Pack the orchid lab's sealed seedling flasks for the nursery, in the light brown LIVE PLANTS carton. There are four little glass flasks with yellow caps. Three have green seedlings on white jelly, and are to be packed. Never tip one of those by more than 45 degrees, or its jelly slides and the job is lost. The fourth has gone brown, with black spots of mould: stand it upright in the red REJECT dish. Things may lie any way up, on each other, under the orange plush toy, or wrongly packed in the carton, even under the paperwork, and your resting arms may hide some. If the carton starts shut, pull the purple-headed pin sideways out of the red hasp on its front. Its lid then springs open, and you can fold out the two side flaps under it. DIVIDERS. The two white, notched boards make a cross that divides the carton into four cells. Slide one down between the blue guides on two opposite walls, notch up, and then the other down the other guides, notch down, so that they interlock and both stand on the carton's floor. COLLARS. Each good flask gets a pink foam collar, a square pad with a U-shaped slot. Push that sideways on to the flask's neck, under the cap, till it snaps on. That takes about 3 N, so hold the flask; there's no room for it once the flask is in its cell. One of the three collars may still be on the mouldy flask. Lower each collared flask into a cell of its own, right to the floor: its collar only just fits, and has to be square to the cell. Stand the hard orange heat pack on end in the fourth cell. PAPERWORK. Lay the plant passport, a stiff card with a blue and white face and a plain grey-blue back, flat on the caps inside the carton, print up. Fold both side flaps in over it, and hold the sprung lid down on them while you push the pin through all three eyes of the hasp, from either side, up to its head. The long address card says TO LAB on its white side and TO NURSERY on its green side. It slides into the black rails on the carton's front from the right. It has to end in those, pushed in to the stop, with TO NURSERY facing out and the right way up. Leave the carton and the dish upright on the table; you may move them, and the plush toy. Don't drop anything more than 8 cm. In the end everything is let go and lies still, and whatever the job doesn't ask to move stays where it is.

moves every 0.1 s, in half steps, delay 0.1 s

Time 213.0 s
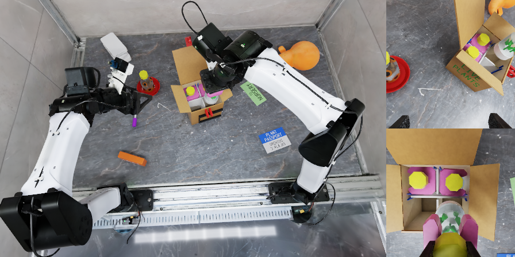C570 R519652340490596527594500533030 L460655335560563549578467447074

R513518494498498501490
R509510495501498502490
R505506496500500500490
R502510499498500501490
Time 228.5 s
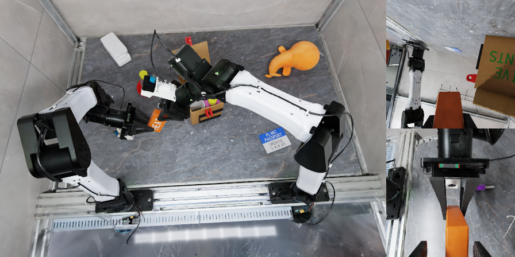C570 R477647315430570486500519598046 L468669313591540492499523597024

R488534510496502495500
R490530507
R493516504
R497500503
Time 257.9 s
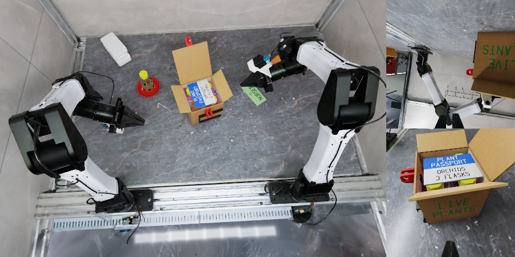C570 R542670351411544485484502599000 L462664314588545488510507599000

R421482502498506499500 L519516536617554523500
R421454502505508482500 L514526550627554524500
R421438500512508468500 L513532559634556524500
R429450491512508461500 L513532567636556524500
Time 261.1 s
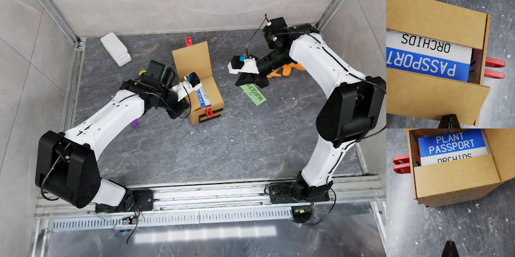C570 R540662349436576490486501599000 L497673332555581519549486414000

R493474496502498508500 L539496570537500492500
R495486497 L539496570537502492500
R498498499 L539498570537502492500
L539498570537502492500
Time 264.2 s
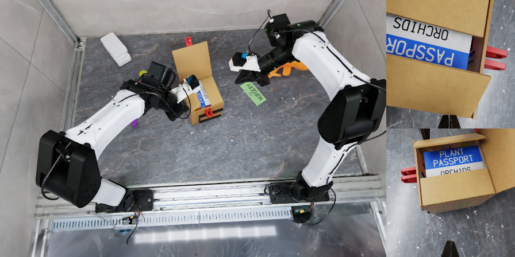C570 R539659348434574491485499599000 L495674330552584516551485415000

L511488518509500495500
L511488516509500495500
L511488516509502495500
L511488516509502493500
L511488516509502493500
L511488516509502493500
L511488516509500493500
L507492510505500496500
L503498503502500499500
L500500500500500500500
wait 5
L497482503
L491464505504500499500
L495448505507500496500
L498434507510500493500
L516436512521500486500
L527450509526502482500
L526472503522500483500
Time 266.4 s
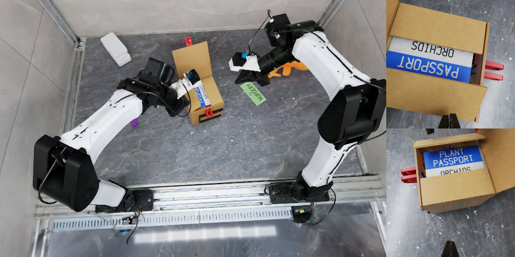C570 R539659348434574491485499599000 L498667335557577527549494413000

L521490494516500485500
L513508494510498493500
L508520498508496498500
L510530499500496506500
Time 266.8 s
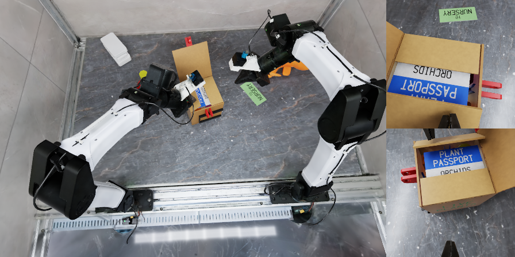C570 R539659348434574491485499599000 L503668336562570534548501412000

L509542504493496512500
L502540501489496512500
L493534498486496510500
L488512495490494507500
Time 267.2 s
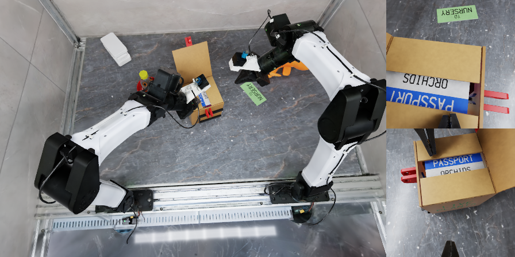C570 R539659348434574491485499599000 L505672337561572534547502412000

L488510493490496507500
L488510493490496507500
L488510493490496507500
L488510493490496507500
L487510491490496507500
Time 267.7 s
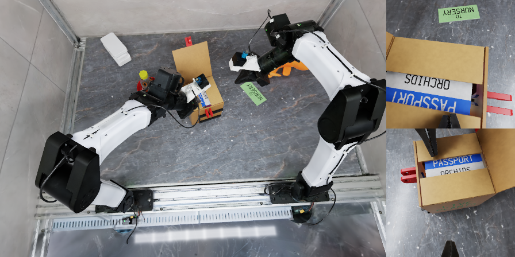C570 R539659348434574491485499599000 L505672337560572535548503412000

L488510489489498505500
L491510490491498505500
L493508491493498504500
L494508493
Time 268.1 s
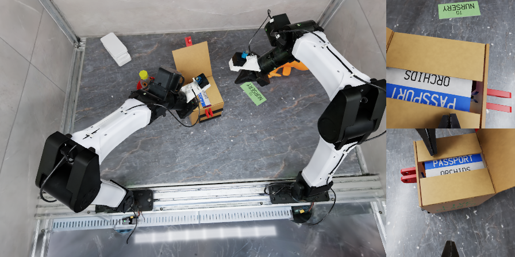C570 R539659348434574491485499599000 L504672336559574533548501413000

L495508495
L495508497
L496508495
L496508495
L496508495
L497508497
L497508497
L497508497
L497506497
L497506497
L497506497
L488490493496498501500
L478474488494494502500
L454454484494482502540
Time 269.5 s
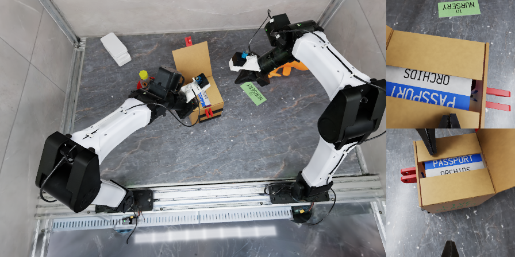C570 R539659348434574491485499599000 L504672336558575532549500413000

L431436484496470501540
L400430485503452497533
L385432485509442495509
L373464486516434491500
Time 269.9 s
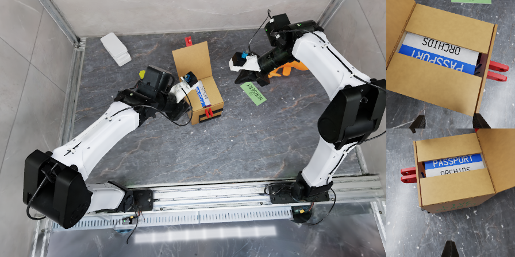C570 R539659348434574491485499599000 L487666330546579541568498427048

L374488496522430490500
L371524499524430489500
L373534507526430490500
L372536509530430489500
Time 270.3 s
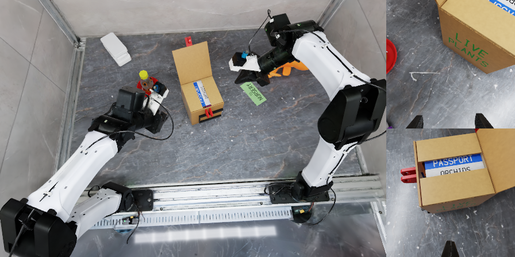C570 R539659348434574491485499599000 L467675323530580552588499452048

L372532511533430491500
L377526514533436493500
L384522516534440496500
L420516525530458498500
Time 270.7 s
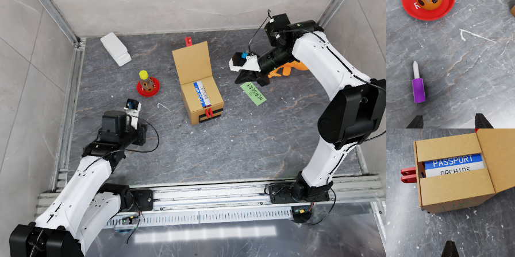C570 R539659348434574491485499599000 L445691317506579560600500490048

L451512531527474499500
L480492545527488499500
L491480555529496498500
L496468553530498498500
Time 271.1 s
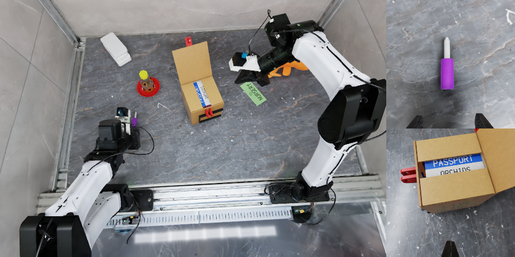C570 R539659348434574491485499599000 L441697317502580560600500497048

L497466549529500498500
L499464540527500499500
L498464536525500499500
L499466532523500500500
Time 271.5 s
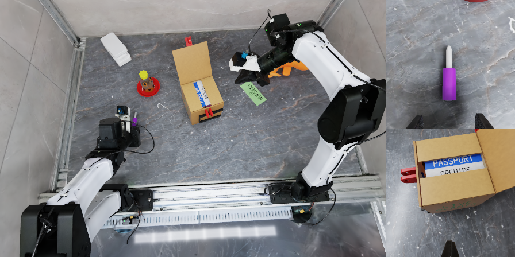C570 R539659348434574491485499599000 L441697320502578563600500498048

L498466530521500500500
L500468529521500500500
L499470527518500499500
L498474521516500499500
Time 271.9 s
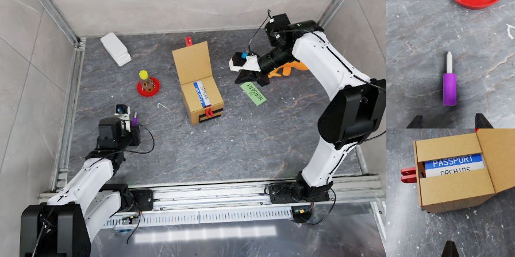C570 R539659348434574491485499599000 L441695322501575566600500498048

L499480517512500499500
L501488510508500500500
L503496503
hold
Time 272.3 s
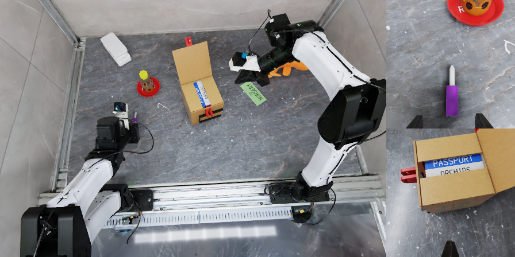C570 R539659348434574491485499599000 L440692324501571570600500499048

L504502499
L504502499
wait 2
L501506502
L502510506
L504520513502502499500
L507528519504504499500
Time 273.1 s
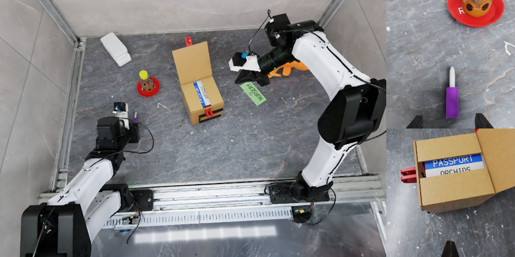C570 R539659348434574491485499599000 L440694324501571570600500499048

L507532519
L506526521504504499500
L506516521506502500500
L504510522506502500500
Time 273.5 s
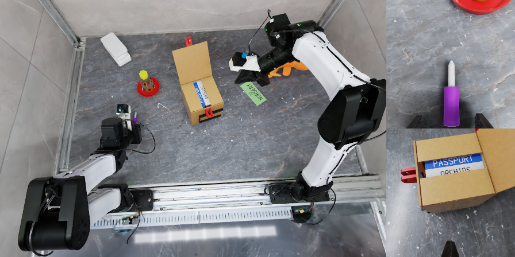C570 R539659348434574491485499599000 L440701325502573568600499499048

L504506515
L503506512
L502504506
L503504503
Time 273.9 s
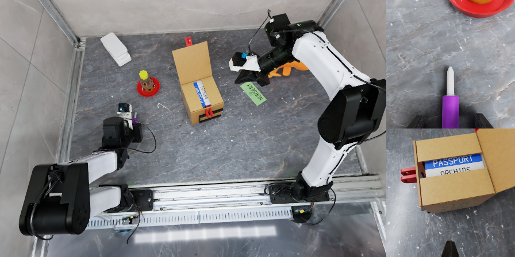C570 R539659348434574491485499599000 L441701327502571570600499498048

hold
L502504501
L502504499
L503506497
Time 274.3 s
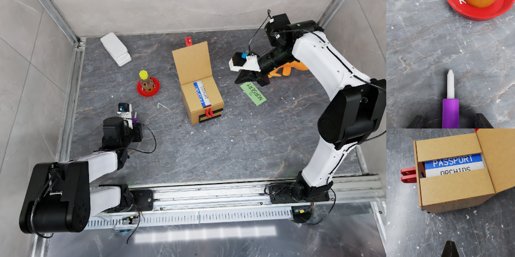C570 R539659348434574491485499599000 L441701327502571571600499498048

L504504499
L502504499
hold
hold
